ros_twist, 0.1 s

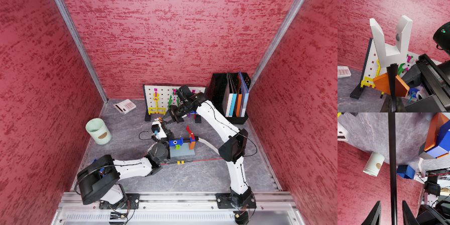R 350 69 245, -9 74 -67, -84 -42 -34, 29. L 315 84 277, 99 6 15, 1 -95 33, 7. Camera -111 64 879, 63 -2 -77, -1 -100 2

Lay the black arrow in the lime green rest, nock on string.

right_twist: {linear: {x: 0.000, y: 0.000, z: 0.000}, angular: {x: 0.00, y: 0.00, z: 0.00}}
right_gripper: {position: 0.030}
left_twist: {linear: {x: 0.000, y: 0.000, z: 0.000}, angular: {x: 0.00, y: 0.00, z: 0.00}}
left_gripper: {position: 0.000}
